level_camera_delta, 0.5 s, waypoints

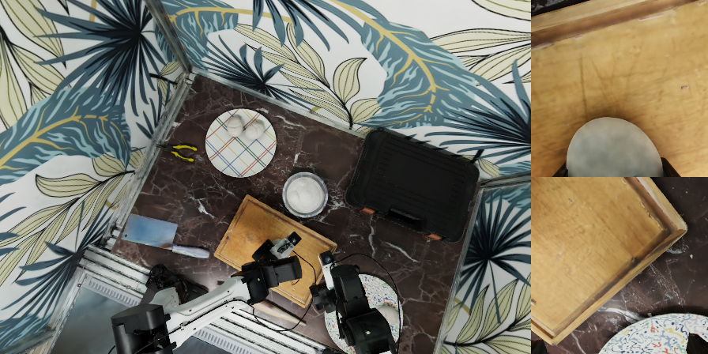R 190 791 -185, -6 99 15, 94 0 35, 90. L 39 868 -111, 26 94 23, 71 -3 -70, 55. Camera 909, 0 99 15, 100 0 0

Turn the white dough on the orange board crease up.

R502507488491501497501 L494502503501500504489
